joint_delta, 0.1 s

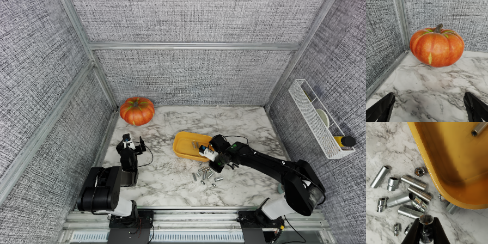R joints 38 89 56 -41 -6 -17, 243 -96 69, 16 24 -96, 82 -57 0, 17. L joints 2 87 14 63 -12 -2, 366 350 124, 96 23 -18, 23 -97 0, 92. Camera -109 66 872, 63 0 -78, 0 -100 0

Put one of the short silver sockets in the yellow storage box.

R472528598450450413483
